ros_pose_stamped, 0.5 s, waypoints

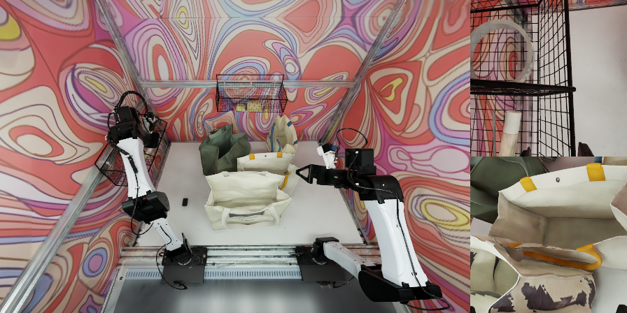R 234 -209 349, 57 54 -62, 24 -83 -50, 92. L 413 448 350, 60 12 -79, 0 -99 -15, 28. Camera -124 67 893, 63 1 -77, 0 -100 -1
right_pose: {position: {x: 0.2339, y: -0.2090, z: 0.3486}, orientation: {x: -0.900, y: -0.030, z: -0.325, w: 0.289}}
right_gripper: {position: 0.0924}
left_pose: {position: {x: 0.4132, y: 0.4481, z: 0.3502}, orientation: {x: -0.945, y: 0.024, z: -0.317, w: 0.072}}
left_gripper: {position: 0.0280}

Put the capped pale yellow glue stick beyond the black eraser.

left_pose: {position: {x: 0.4342, y: 0.5030, z: 0.3083}, orientation: {x: -0.953, y: 0.102, z: -0.247, w: 0.139}}
left_gripper: {position: 0.0268}
